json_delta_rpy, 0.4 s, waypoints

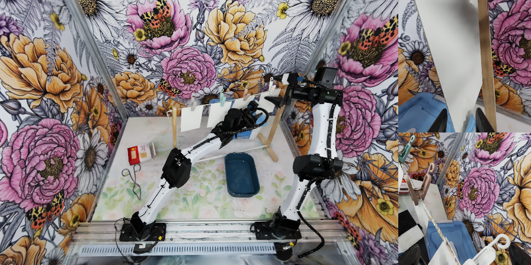R 448 -258 461, 49 86 -14, 77 -35 53, 91. L 457 -242 313, 56 -83 4, -82 -56 -13, 31. Camera -156 55 882, 65 -1 -76, -1 -100 0

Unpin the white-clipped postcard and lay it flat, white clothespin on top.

{"right": {"rotation": {"roll": 0.1, "pitch": 0.1, "yaw": 0.0}}, "left": {"position": {"x": 0.0, "y": 0.0, "z": 1.2}, "rotation": {"roll": -0.3, "pitch": -0.3, "yaw": 0.0}, "grip": 0.00}}
